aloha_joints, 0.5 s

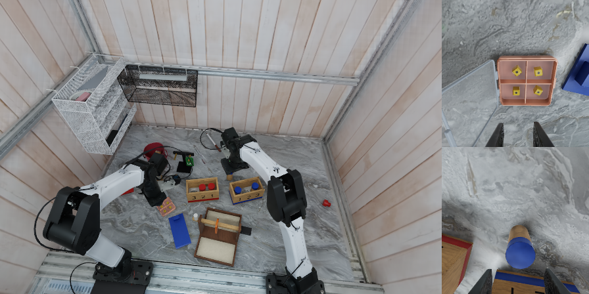R joints 31 128 113 -60 1 1, 422 -55 92, 21 12 -97, 50 -87 0, 47. L joints -15 89 58 -58 0 33, 250 238 72, 1 1 -100, -74 -67 -1, 28. Camera -106 -41 880, 64 4 -77, 9 -100 2
[-0.254, 1.560, 1.006, -1.008, -0.004, 0.574, 0.30, 0.542, 2.237, 1.968, -1.055, 0.015, 0.012, 0.51]

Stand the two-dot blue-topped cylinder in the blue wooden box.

[-0.254, 1.562, 1.007, -1.008, -0.004, 0.574, 0.29, 0.536, 2.253, 1.919, -0.965, 0.006, 0.007, 0.52]
